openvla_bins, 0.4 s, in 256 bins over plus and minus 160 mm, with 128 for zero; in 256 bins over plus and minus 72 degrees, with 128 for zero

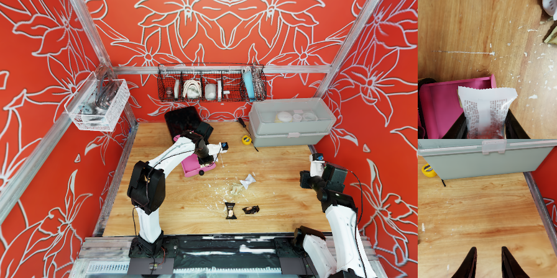R 436 157 794, 9 -17 98, 99 7 -7, 31. L 3 97 886, 31 40 87, 21 86 -47, 39. Camera 874, -1 -64 -77

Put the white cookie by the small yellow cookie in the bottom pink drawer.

128 128 128 128 128 128 83 66 127 173 132 114 104 104
